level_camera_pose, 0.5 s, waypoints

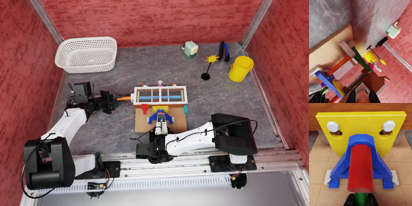R 11 763 308, 0 50 87, 100 0 0, 14. L -170 701 419, 73 48 49, -4 -68 74, 16. Camera 831, -2 87 49, 100 2 0
R503691327500550587600500500014 L457675355573548549496432574016

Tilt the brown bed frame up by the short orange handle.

R503690326500552585600501500000 L457675355573548549496432573000
